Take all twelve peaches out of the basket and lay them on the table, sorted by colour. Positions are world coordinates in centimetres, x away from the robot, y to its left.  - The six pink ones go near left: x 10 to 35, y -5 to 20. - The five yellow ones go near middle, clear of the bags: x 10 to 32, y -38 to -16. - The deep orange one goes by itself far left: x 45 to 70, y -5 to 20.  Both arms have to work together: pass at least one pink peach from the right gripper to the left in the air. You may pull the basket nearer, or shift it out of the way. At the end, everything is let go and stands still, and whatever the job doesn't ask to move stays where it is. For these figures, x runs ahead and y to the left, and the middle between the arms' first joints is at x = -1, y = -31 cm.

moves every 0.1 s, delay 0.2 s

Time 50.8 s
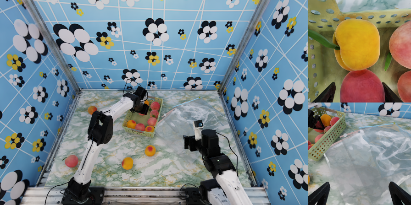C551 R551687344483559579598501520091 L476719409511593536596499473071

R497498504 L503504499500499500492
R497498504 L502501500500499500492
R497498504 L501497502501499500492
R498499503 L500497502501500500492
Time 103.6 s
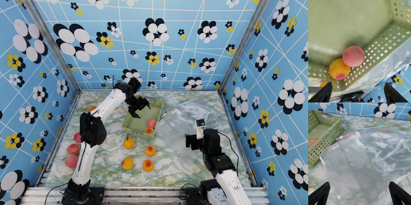C551 R554687346486558581599500517092 L484693386546589499574462556082

L502513491492498502500
L501511491493499502500
L501511492494499502500
L501512492494499502500
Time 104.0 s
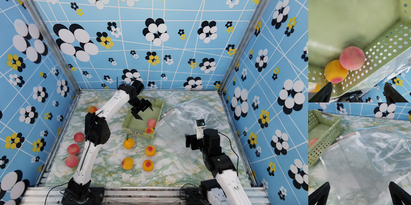C551 R554687346486558581599500517092 L488698386546589495573466559082

L501514492494499502500
L501512493495500502500
L500508495497500501500
L500504497
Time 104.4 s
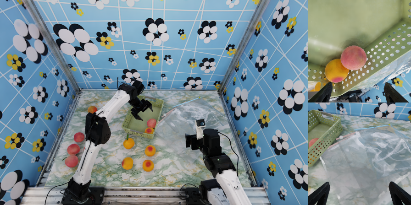C551 R554687346486558581599500517092 L488699385545589492573468561082

hold
hold
L500498501
L500498501
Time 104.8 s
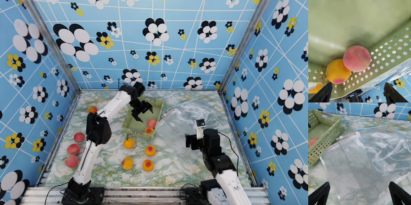C551 R554687346486558581599500517092 L488701384544589490573471562082

L500497501
L500496502
L501496502
L501495502
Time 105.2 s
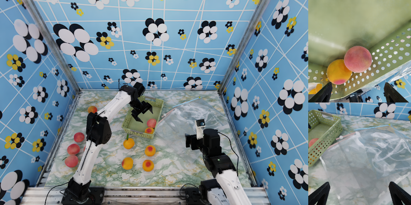C551 R554687346486558581599500517092 L488702383544589489573471562082

L500495501
L500495501
L500496501
L504508502505503505500
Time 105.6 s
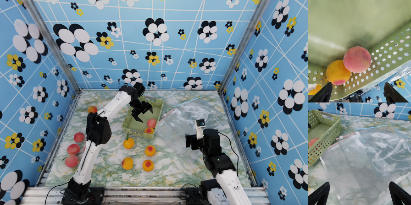C551 R554687346486558581599500517092 L488702384544589490573471562082

L509520504508506510500
L513530503508507511500
L515539503506507510500
L509545504503505508500
L503547505501503506500
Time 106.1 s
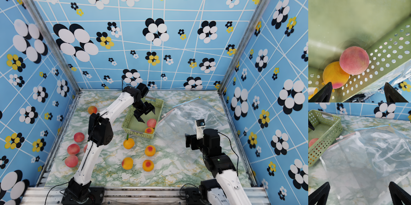C551 R554687346486558581599500517092 L492703383540591493577471557082

L500541503500502505500
L499537502499502505500
L498530503499502505495
L497525502500502505495
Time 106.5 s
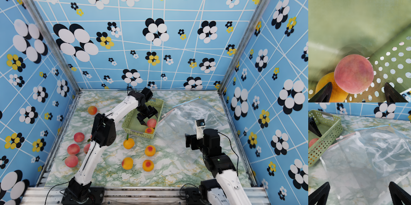C551 R554687346486558581599500517092 L495712382537593492580473554082

L497520502500502504492
L497516502500501503492
L497516501500501504492
L497516501500501504492
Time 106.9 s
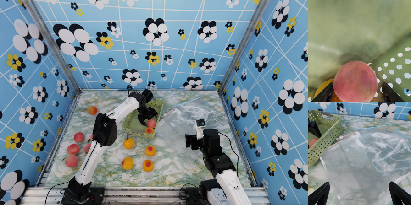C551 R554687346486558581599500517092 L495715383536593492580474554073

L497516500499501504492
L498513499499501503492
L499508499499501502492
L499507499499501502492
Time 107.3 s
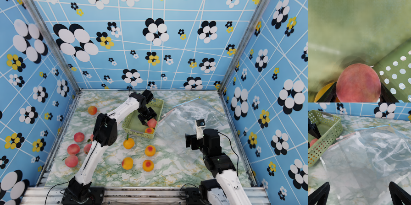C551 R554687346486558581599500517092 L495717383535593492581474553064

L498507499499500502492
L498506499499500501492
L498506499500500501495
L498506499500500501506
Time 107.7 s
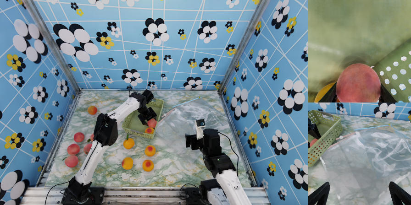C551 R554687346486558581599500517092 L495717383535593492581475553060

L498506499
L498506499
L498506499
L498506499
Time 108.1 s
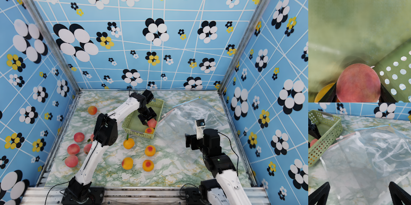C551 R554687346486558581599500517092 L495717383535593492581475553060

L498506499
L494492496501501501500
L490477493502501501500
L485454491505504501500
L481431491508506500500
L473410489510507500500
L469392490514508497500
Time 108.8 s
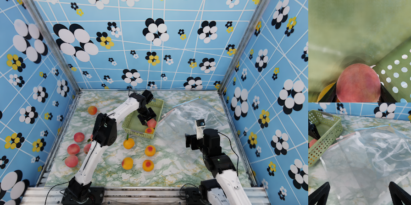C551 R554687346486558581599500517092 L493716382533594492583475550060

L456399481512509497500
L441416472509509500500
L429446459504508503500
L426467453502509505500
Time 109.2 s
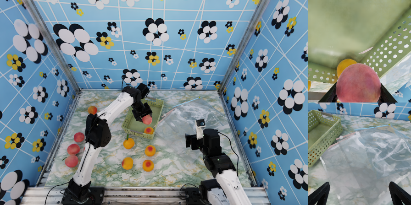C551 R554687346486558581599500517092 L487700379530595496587474541060

L427479447502509504500
L429479448505509502500
L430477449508507500500
L432476452509506500500
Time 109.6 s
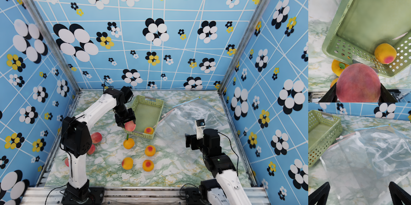C551 R554687346486558581599500517092 L460694361520597489593485534060

L433479454510503500500
L435484455509501500500
L435491458509496500500
L436496461510492501500
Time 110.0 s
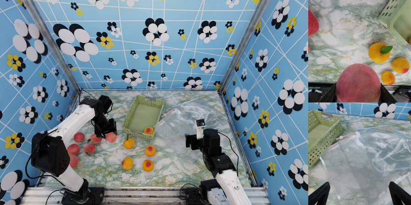C551 R554687346486558581599500517092 L437692344515598490594489532060

L438507466511486501500
L441517472513483502500
L459530480510488502500
L476538487508494501500
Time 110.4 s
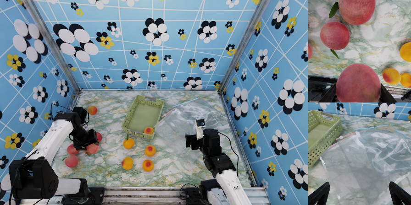C551 R554687346486558581599500517092 L417695332514599494590490542060

L492534497507501500500
L497528504508502500500
L498518510509501500500
L499515511508500500500
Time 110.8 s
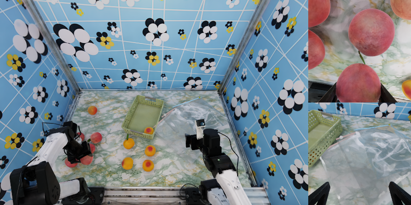C551 R554687346486558581599500517092 L406711321513599493586493551060

L500510508506499499500
L501509505505499499500
L501503504505499499523
L501500503505499499523
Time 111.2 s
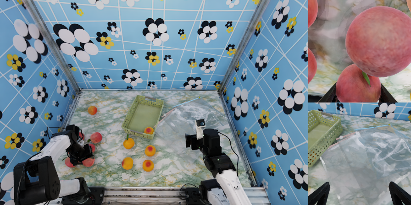C551 R554687346486558581599500517092 L406718321512599493586493550060

L502498503504499498513
L501494505505499499500
L501493505505498499500
L501492505505498499500
